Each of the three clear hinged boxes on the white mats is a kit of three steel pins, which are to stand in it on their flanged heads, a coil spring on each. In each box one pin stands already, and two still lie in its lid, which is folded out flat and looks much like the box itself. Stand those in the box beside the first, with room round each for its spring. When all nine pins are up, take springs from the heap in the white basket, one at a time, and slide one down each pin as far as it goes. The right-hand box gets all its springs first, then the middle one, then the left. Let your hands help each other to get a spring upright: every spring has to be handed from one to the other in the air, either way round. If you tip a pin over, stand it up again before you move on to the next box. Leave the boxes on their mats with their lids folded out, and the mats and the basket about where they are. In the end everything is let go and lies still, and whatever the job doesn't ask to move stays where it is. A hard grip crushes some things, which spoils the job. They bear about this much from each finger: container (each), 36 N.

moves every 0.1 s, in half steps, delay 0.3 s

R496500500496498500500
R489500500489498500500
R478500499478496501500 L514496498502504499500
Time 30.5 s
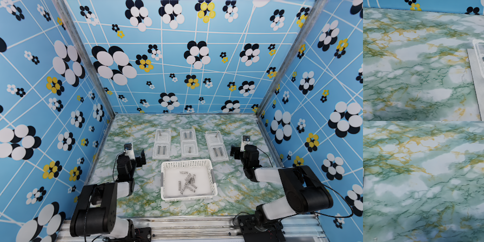C548 R595698375514546587599492488093 L435692361494535593600495508094

R465490504471492504500 L530494494504508498500
R459486505469492505487 L555486487507516497500
R460494498463492505487 L575478483514522496500
R466508486462494503493 L575468487515522495500
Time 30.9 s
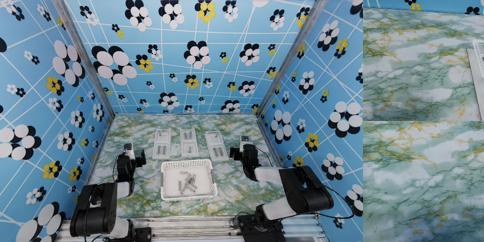C548 R594700374513553584599490490093 L436692361495535593600495508094

R469512483460494504463 L578462488519524494477
R469512485462496503463 L580460487519524494477
R468510488462494503481 L589460483521526493488
R477512488470496502500 L561466489517520493500
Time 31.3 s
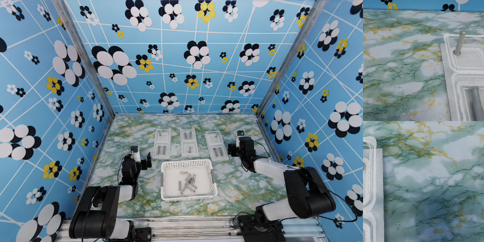C548 R588698376509565575599490496072 L446691359504533594600495497088

R478514484468496503482 L559466490517518493460
R473514483467496504482 L566464487518520492460
R467508490465496504490 L584462483518524492479
R474502491475498502500 L562470486515518494500
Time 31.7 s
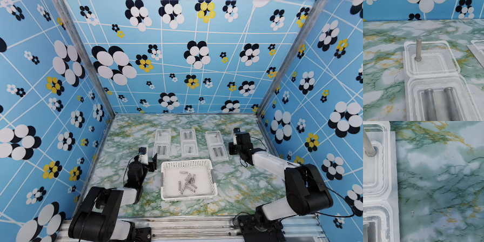C548 R584699375506577564600491501036 L459688357518527595598493484052

R475506487472498501500 L556470489515516494500
R475508482468496503500 L562472486515518494500
R468506488464494502500 L578472484517524493500
R477502488473496503500 L560480487513518494500
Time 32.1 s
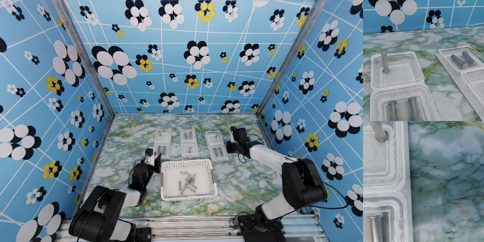C548 R580700374504584553600492505026 L471684355530520593595493471032

R476504484472496501500 L558476488513518494500
R475508478468496501500 L566470487517520493500
R469506485464496502500 L579466486517524493500
R476504484472496501500 L561470491515518494500
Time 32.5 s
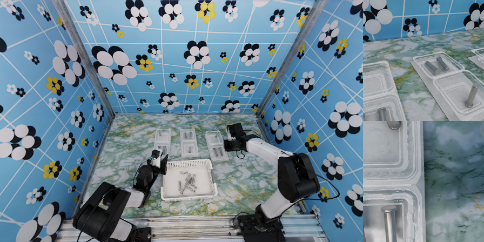C548 R577700375502590544599494508026 L480683353539516591592493461032

R480504480472498501500 L555462496517516493500
R482504477474498500500 L551464497517514493500
R479502483474498500500 L555468496515516494500
R482502484478498501500 L550470496514514496500
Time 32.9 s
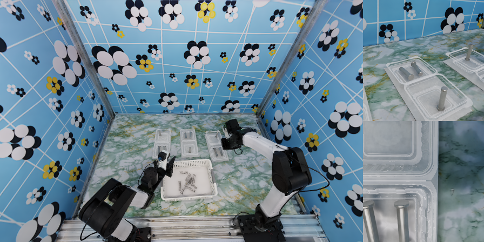C548 R574701374501595531599495511026 L491681350549510586587493451032

R486502482480498500500 L540470498514512496500
R488502483483498501500 L532474499512510497500
R488500488485498500500 L526478500510508498500
R489498490487498501500 L525480498510508498500
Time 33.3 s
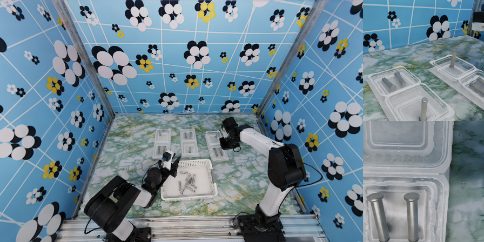C548 R571701373501597523599496513026 L498679349555506583583493445032

R489498490487498501500 L527480497510510498500
R489498490487498501500 L528482499510510498500
R487500490487498499500 L528482499510510498500
R490500491489498500500 L523482499508508499500
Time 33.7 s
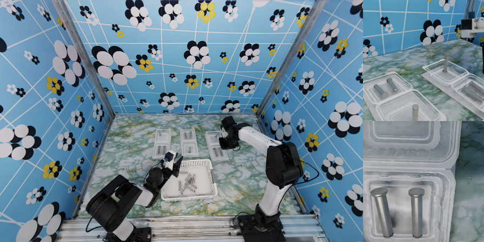C548 R571701373500598519599497514026 L501678348557505582582494443032

R492500491491498500500 L517484499508506499500
R495498489493500499500 L513484501507504497500
R496498491493500499500 L512484502507504497500
R495498493 L510486502506504498500
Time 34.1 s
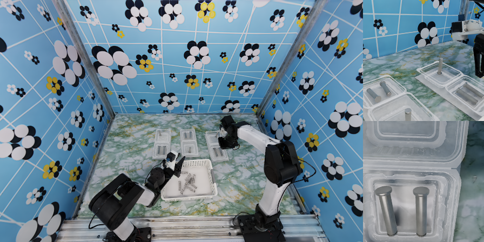C548 R570701373500599515599498515026 L503677348559503580580494441032

R496498495 L510486502506504498500
R498500494 L509488500506504499500
R498502496 L506494499
hold
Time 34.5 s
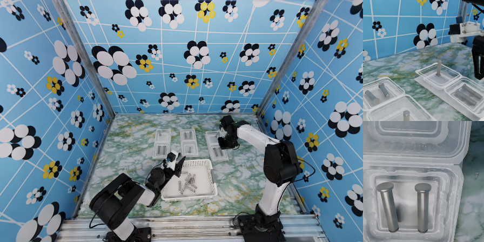C548 R569701372500599514599498515026 L504677348560502580580494440032

hold
hold
hold
hold
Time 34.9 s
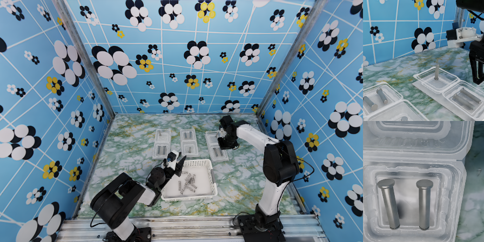C548 R569701371500599512599498515026 L505676348561500579579496439032

R501508506
R501518513503502501500
R500534520
R500542526504504500500
R502544525
R504542520
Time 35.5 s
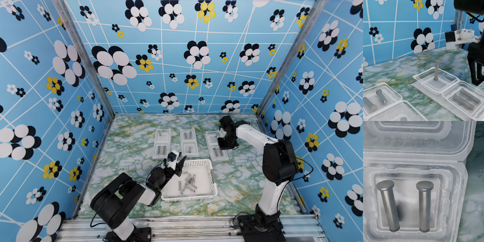C548 R569703372500599511599498515026 L505675348561500579579496439032

R506536515
R508532509
R508532503
R509532500
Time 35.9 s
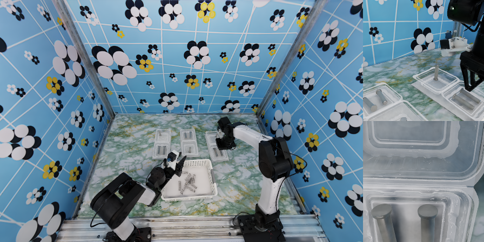C548 R568708375500599513599498514026 L505675348561500579579496439032

R509532500
R510528498
R510524498
R509522496
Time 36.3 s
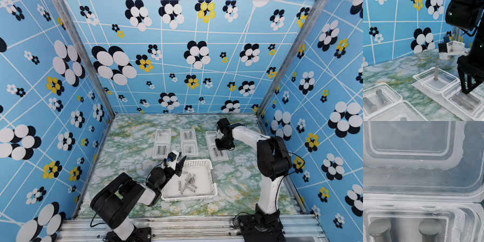C548 R567711376500599513599498514026 L505675348561500579579496439032

R509520496
R511520495
R513518494
R511516495
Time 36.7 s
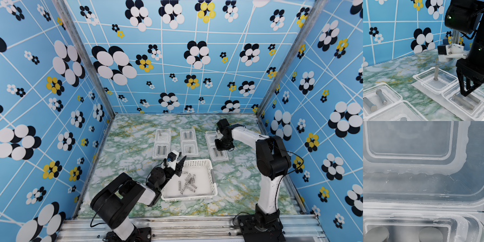C548 R567713377500599514599498514026 L505675348561500579579496439032

R510516493
R510516493
R510514493
R508508499
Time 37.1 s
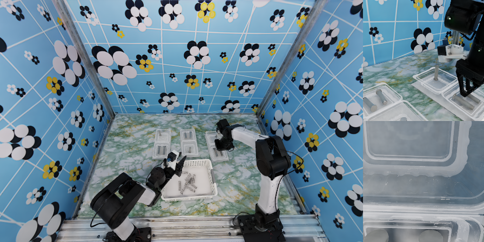C548 R567713377500599514599498514026 L505675348561500579579496439032

R505502502
hold
hold
hold
